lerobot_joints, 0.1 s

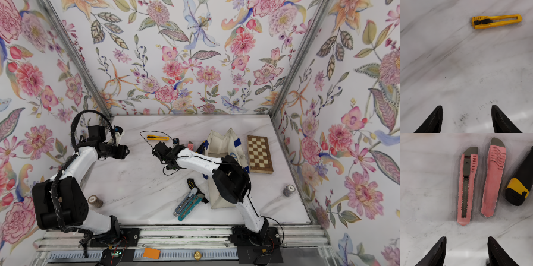R joints 54 122 99 -49 24 47, 329 47 78, 50 -1 -87, 5 -100 4, 53. L joints 11 86 62 -36 13 20, 369 337 127, 53 -14 -83, -23 -97 1, 60. Camera -138 -58 873, 64 -1 -77, -1 -100 0
{"right_j1.pos": 54.2, "right_j2.pos": 122.4, "right_j3.pos": 99.3, "right_j4.pos": -49.2, "right_j5.pos": 24.3, "right_j6.pos": 47.4, "right_grip.pos": 55, "left_j1.pos": 10.6, "left_j2.pos": 86.0, "left_j3.pos": 61.5, "left_j4.pos": -35.5, "left_j5.pos": 12.7, "left_j6.pos": 20.3, "left_grip.pos": 63}

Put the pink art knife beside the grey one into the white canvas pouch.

{"right_j1.pos": 54.6, "right_j2.pos": 122.5, "right_j3.pos": 98.2, "right_j4.pos": -46.0, "right_j5.pos": 26.2, "right_j6.pos": 49.7, "right_grip.pos": 55, "left_j1.pos": 10.6, "left_j2.pos": 86.0, "left_j3.pos": 61.5, "left_j4.pos": -35.5, "left_j5.pos": 12.7, "left_j6.pos": 20.3, "left_grip.pos": 62}
